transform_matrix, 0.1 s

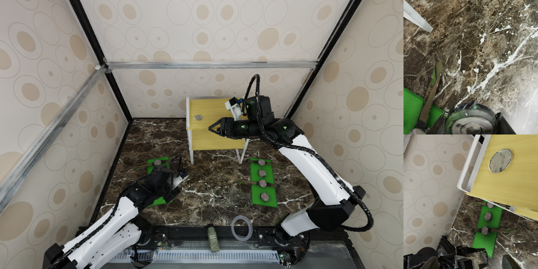R 305 -5 396, 38 78 -49, 39 -62 -68, 55. L 189 165 125, 45 -40 -80, -80 -58 -16, 43. Camera -119 53 876, 64 0 -77, 0 -100 1
right matrix: 0.836 0.393 0.382 0.305 -0.069 -0.617 0.784 -0.005 0.544 -0.682 -0.489 0.396; gripper: 0.055
left matrix: 0.403 -0.796 0.453 0.189 -0.706 -0.585 -0.400 0.165 0.583 -0.158 -0.797 0.125; gripper: 0.043

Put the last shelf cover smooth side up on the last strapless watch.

right matrix: 0.786 0.450 0.424 0.324 0.041 -0.722 0.690 -0.003 0.617 -0.525 -0.587 0.390
left matrix: 0.424 -0.849 0.316 0.176 -0.781 -0.519 -0.346 0.186 0.458 -0.100 -0.883 0.115; gripper: 0.038
